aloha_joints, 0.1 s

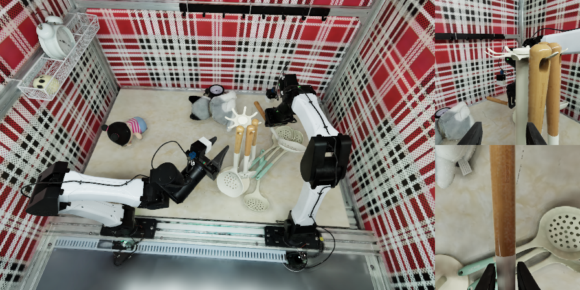R joints 8 106 97 -64 -11 -10, 408 -221 165, 26 22 -94, 32 -94 -13, 19. L joints -80 66 37 41 -42 11, 172 -23 338, 78 -60 16, -60 -80 -5, 44. Camera -196 -35 885, 56 3 -83, 6 -100 1
[-1.399, 1.153, 0.647, 0.723, -0.732, 0.199, 0.47, 0.132, 1.845, 1.692, -1.117, -0.192, -0.168, 0.21]

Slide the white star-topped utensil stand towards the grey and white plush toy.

[-1.278, 1.038, 0.576, 0.495, -0.398, 0.064, 0.48, 0.132, 1.845, 1.692, -1.117, -0.192, -0.168, 0.00]
